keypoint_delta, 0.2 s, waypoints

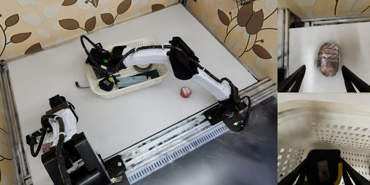R -167 768 591, -29 77 56, 88 -2 48, 75. L -318 764 214, -46 86 -22, -37 3 93, 87. Camera 811, 0 86 51, 100 0 0

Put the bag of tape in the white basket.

R498517502511496510480500493 L483526502503497507491503514
